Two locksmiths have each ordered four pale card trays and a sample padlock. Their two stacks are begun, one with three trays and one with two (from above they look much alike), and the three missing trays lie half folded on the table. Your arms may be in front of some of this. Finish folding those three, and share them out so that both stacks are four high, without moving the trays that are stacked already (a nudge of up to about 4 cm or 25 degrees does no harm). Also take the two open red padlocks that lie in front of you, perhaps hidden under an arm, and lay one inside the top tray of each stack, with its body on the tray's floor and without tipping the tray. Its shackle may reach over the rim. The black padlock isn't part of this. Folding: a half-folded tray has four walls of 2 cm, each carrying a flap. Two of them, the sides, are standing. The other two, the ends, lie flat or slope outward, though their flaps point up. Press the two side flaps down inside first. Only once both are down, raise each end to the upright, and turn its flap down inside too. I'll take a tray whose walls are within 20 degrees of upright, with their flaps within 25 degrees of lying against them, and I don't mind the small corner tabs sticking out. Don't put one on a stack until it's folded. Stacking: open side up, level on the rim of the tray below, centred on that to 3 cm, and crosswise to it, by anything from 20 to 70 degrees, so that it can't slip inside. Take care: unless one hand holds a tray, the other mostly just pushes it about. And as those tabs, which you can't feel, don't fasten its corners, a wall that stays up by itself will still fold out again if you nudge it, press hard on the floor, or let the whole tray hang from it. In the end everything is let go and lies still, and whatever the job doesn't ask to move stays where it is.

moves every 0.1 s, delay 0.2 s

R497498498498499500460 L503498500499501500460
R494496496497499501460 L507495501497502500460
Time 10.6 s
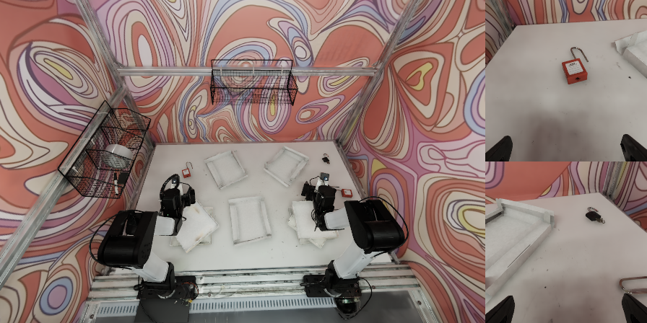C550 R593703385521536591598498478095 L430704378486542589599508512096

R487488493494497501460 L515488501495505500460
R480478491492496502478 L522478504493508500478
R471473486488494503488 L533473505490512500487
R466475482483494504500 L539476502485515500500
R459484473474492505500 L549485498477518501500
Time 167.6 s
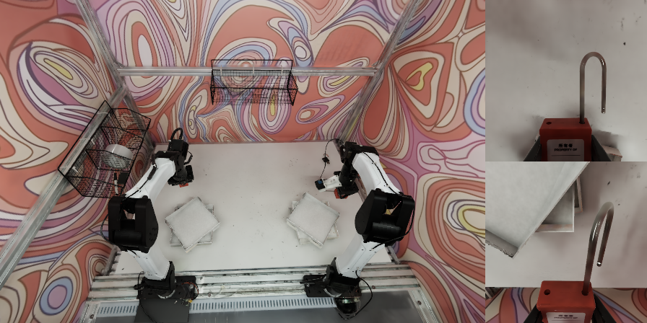C550 R607689357516599495500505600038 L438689375491595531597501525038

R463503477505499499500 L528495433503517497500
R471507484505501500500 L527498433502515497500
R483510492505502500500 L523503439500513498500
R489511496505502500500 L519506445499511498500
R494510501505502500500 L512510458499507499500
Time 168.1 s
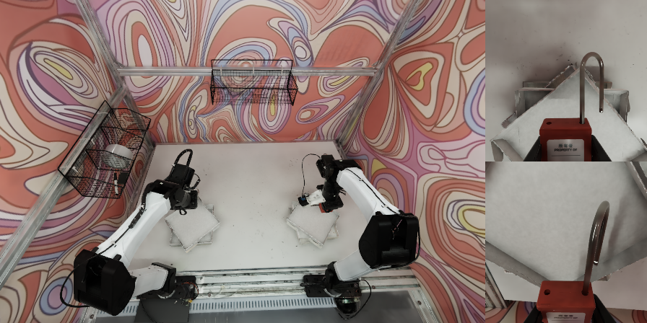C550 R588692343517598495492506599038 L451687345501593537600499500038

R496510503505502500500 L507513468499504500500
R497508503505501500500 L503514480
R497508501505501500500 L501514488
R497507499505501500500 L499514495
R498505497505501500500 L499513499
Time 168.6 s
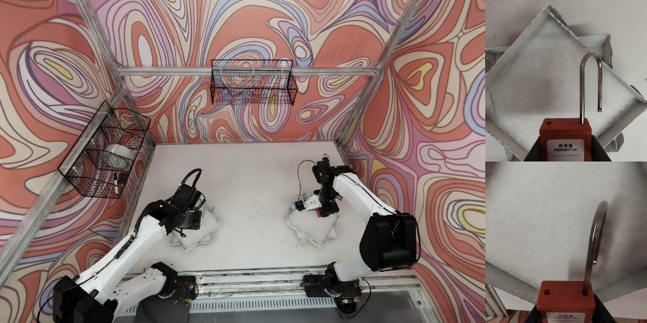C550 R588697342517598495493506600038 L455692331504594534600499492038

R498503496505500500500 L499510503503500499500
R498502495505500500500 L498508505503500498500
R498502494505500500500 L497506505504500498500
R498502494505500500500 L495506505503501498500
R498502494504500500500 L494505504503502498500
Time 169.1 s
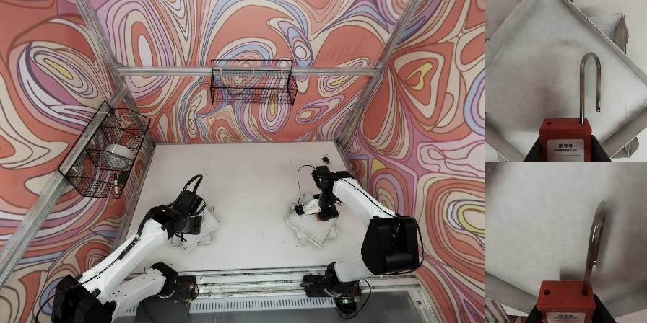C550 R588700338517598496493505600038 L453697330502594533600500494038

R498503496504500500500 L493504505503502498500
R498503498504501500500 L495504504502503498500
R498504499504501500500 L495504504502503497500
R497503501504500500500 L497505503502503497500
R497502502504500500500 L497505503502504497500
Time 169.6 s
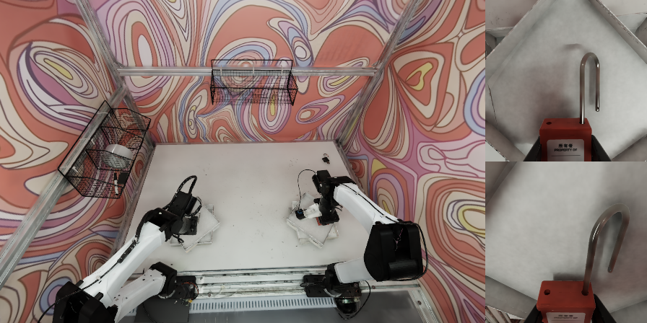C550 R588703336517598496493505600038 L449699331501594534600501495038

R497501503504500501500 L500505503502504497500
R498500503504500501500 L501505503502504497500
R498499503504500500500 L504504503502503497500
R498499503504501500500 L505503503502503497500
R498498502503501500500 L505502503502503497500
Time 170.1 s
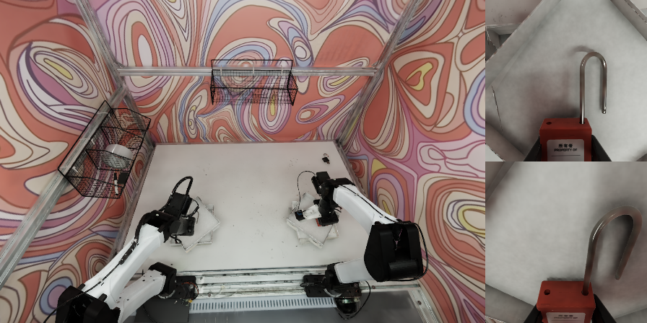C550 R588704336517598497493505600038 L447702331501594534600501495038

R498498502503500500500 L505502503502503497500
R498498501 L505502502501502497500
R498499501 L504501502501502497500
L504500502501502497500
L504500502501502498500
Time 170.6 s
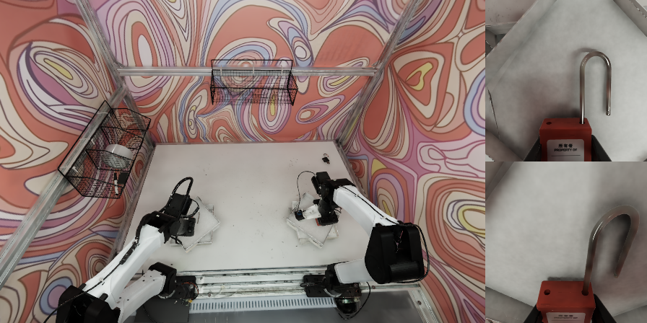C550 R587703336517599499493502600038 L447703331502594534600500494038

L504500502501502498500
L503500502501502498500
L503500502
hold
hold
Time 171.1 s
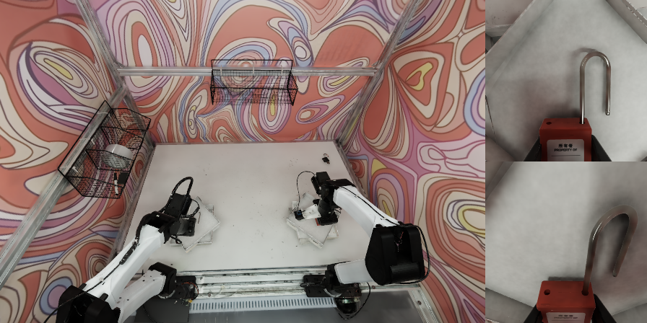C550 R587703336517599500493501600038 L448703331504594535600499493038

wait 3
L499501499
R500501500 L499502499
R500502500 L499502499
R500502500 L499501500
R500502500
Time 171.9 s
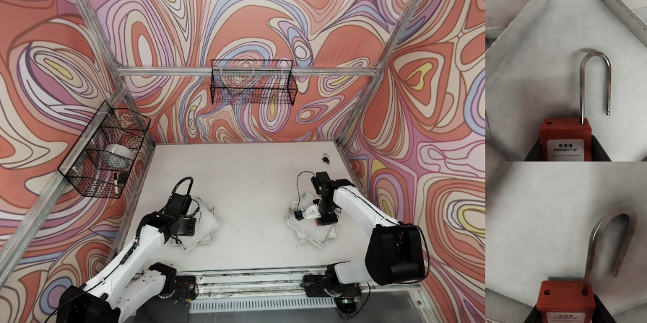C550 R587704336517599500493501600038 L448703331505594535600498492038

hold
hold
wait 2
R500501500500500500522 L500500500501500500523
R500501500500500500522 L500500500500500500523
R500501500500500500515 L500500500500500500515
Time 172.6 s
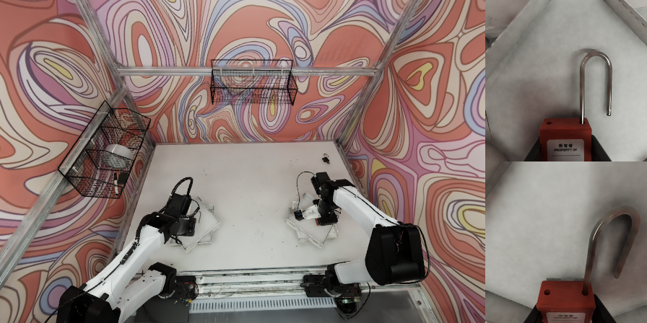C550 R587704336517599500493501600045 L448703332505593535600498492045

hold
hold
hold
hold
hold
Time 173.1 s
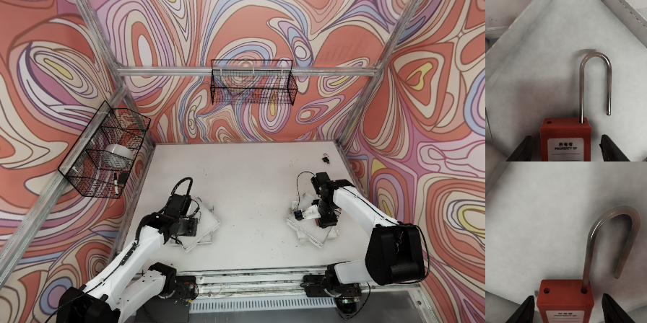C550 R587704336517599500493501600060 L448703332505593535600498492060

R501498500 L500499500
R501496500 L500497500
R501491500 L500491500
R501485500500501501500 L500485500
R502476500500503501500 L497474500
R502468501502505502500 L494467500
R505464498503511504500 L484463497499501500500
R508464495504517506500 L476462494498503500500
R512466493505525508500 L464464491496505501500
R512470492507531511500 L460466489496508501500
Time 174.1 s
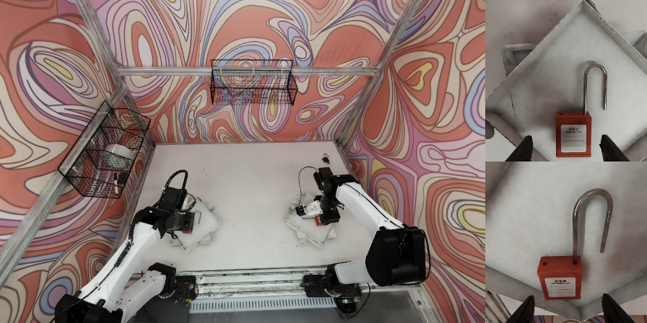C550 R589695337516599501501499600060 L443692334504593537600498495060

R513476492509537513500 L462474488495511500500
R514479493511542515500 L467480488495514499500
R514481495512545516500 L480487490495515499500
R514483497513546517500 L490491493496514498500
R513484498513546517500 L501494495498512498500
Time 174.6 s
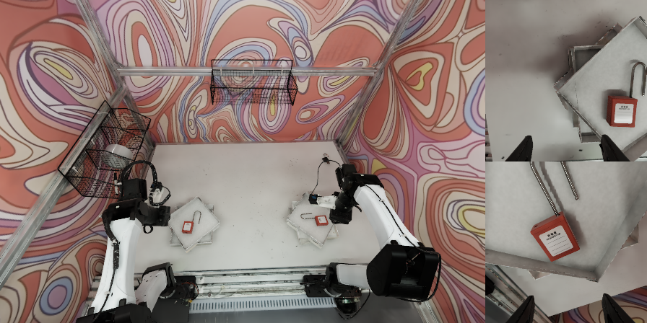C550 R596688335508600505541492591060 L425681332501594535600500497060

R512485498514546517500 L505493496500508498500
R511486499514544517500 L506494498501505498500
R511487501514543517500 L505494499501503498500
R509487504514537514500 L504493499
R508488506513532512500 L504494499
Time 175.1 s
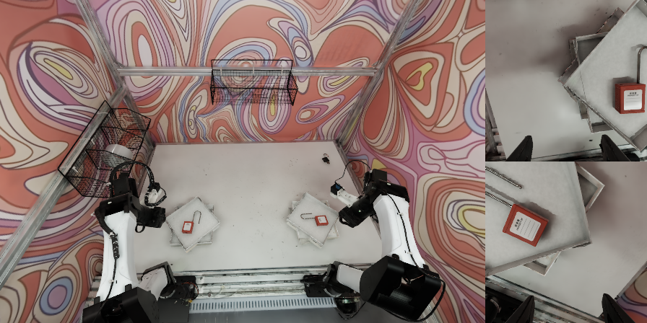C550 R604684331499599517586493550060 L423681331505595531599499487060

R504490507511523510500 L503495499
R503490508510518508500 L503497499
R501492509508511505500 L502498499
R499493508507506503500
R499493508507503502500
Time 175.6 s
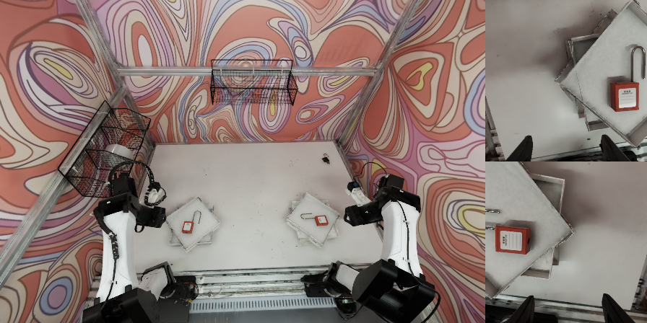C550 R607682331496597525599500516060 L424680331507595532599497485060

R499493508507502502500
R499493508507501502500
R500493507507501501500
R500493506506500501500
R500496504504500500500
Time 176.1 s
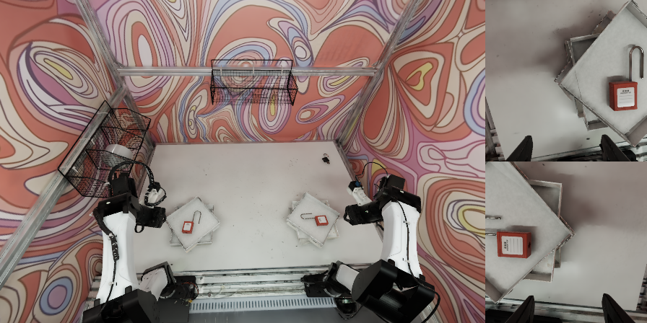C550 R607682332495596528599501514060 L424680331507595532599497485060

R500498503
R500499502
hold
hold
hold
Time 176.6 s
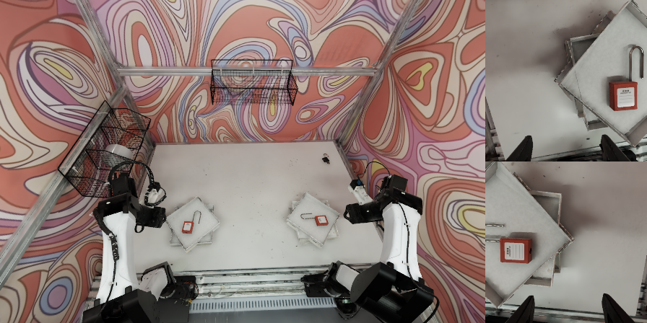C550 R607681333495595532599501513060 L424680331507595532599497485060

hold
hold
hold
hold
hold
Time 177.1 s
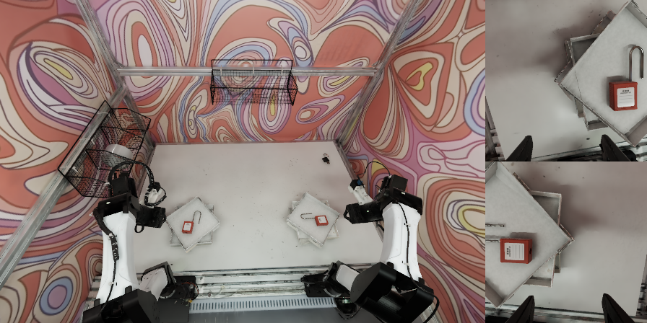C550 R607681333495595532599501513060 L424680331507595532599497485060

hold
hold
hold
hold
hold
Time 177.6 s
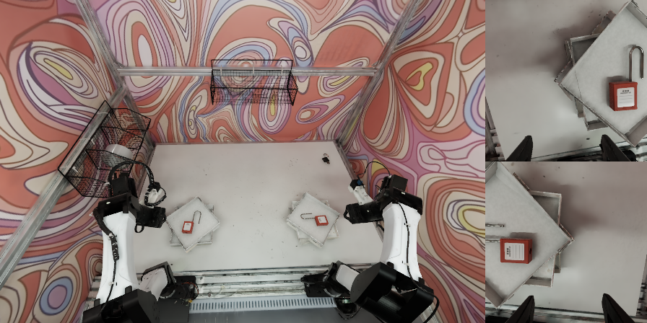C550 R607681333495595532599501513060 L424680331507595532599497485060

done
